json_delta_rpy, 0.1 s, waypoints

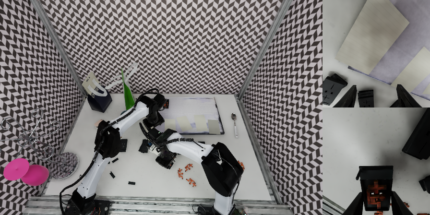R 216 -55 57, -1 -1 -100, 85 -52 0, 38. L 424 23 67, 12 -7 -99, 58 -80 13, 61. Camera -102 -61 881, 64 5 -77, 6 -100 -2

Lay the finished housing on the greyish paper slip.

{"right": {"position": {"x": 43.6, "y": -57.4, "z": 20.0}, "rotation": {"roll": 0.0, "pitch": -0.1, "yaw": -6.5}, "grip": 0.38}, "left": {"position": {"x": 0.3, "y": -0.2, "z": -0.1}, "rotation": {"roll": -0.6, "pitch": -0.3, "yaw": -0.4}}}
